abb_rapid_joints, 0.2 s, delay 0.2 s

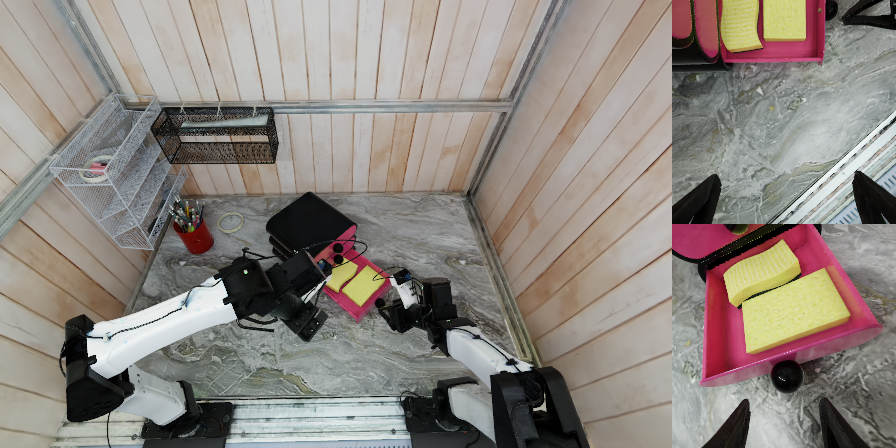R joints 7 65 17 -1 -28 -6, 253 -196 59, 52 54 -66, 49 -82 -29, 54. L joints -61 86 82 -66 -6 -15, 180 24 207, 26 -25 -93, -69 -72 0, 93. Camera -123 -49 880, 64 0 -77, -2 -100 -1
T_ROB_R: MoveAbsJ [6.6,64.7,17.1,-0.9,-28.2,-6.4], vmax, fine, tool0;
T_ROB_R: g_MoveTo 54.2;
T_ROB_L: MoveAbsJ [-60.7,85.6,81.6,-65.7,-6.0,-15.5], vmax, fine, tool0;
T_ROB_L: g_MoveTo 93.2;

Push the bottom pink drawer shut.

T_ROB_R: MoveAbsJ [11.6,78.9,15.9,20.1,-26.0,-0.6], vmax, fine, tool0;
T_ROB_R: g_MoveTo 53.8;
T_ROB_L: g_MoveTo 93.9;
